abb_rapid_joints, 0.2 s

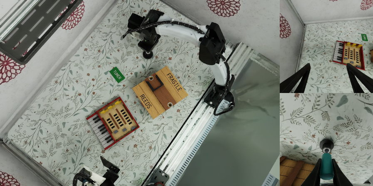R joints 7 127 110 -75 -1 7, 423 -248 85, 0 0 -100, 0 -100 0, 24. L joints 14 50 49 -41 14 13, 270 330 227, 76 -7 -64, -10 -100 -1, 89. Camera 219 106 985, 11 -15 -98, -81 -59 0
T_ROB_R: MoveAbsJ [6.9,126.9,110.3,-75.3,-1.2,7.1], vmax, fine, tool0;
T_ROB_R: g_MoveTo 23.7;
T_ROB_L: MoveAbsJ [14.3,49.8,48.6,-40.9,14.5,13.0], vmax, fine, tool0;
T_ROB_L: g_MoveTo 89.0;

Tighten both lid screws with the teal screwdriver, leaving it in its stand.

T_ROB_R: MoveAbsJ [6.8,126.7,108.8,-74.0,-1.4,7.1], vmax, fine, tool0;
T_ROB_R: g_MoveTo 12.6;
T_ROB_L: g_MoveTo 89.4;
